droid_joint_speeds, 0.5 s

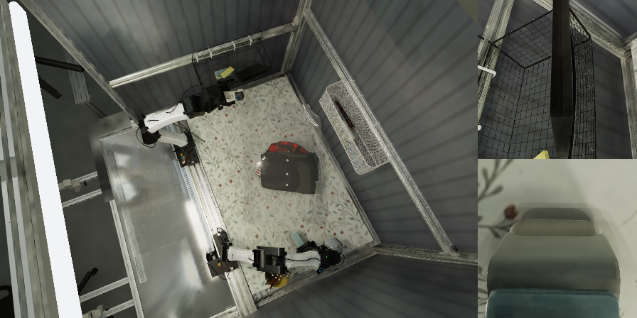R joints -24 125 98 -68 -8 57, 374 -440 34, -2 18 -98, -99 -16 -1, 32. L joints -3 58 67 -29 -28 46, 327 372 366, 85 44 -29, 4 -61 -79, 63. Camera 103 -252 1375, 11 27 -96, 93 -37 0

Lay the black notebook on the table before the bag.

[0.00, -0.02, -0.03, 0.03, 0.00, 0.00, 0.36, 0.00, -0.01, -0.02, 0.02, 0.01, 0.00, 0.39]
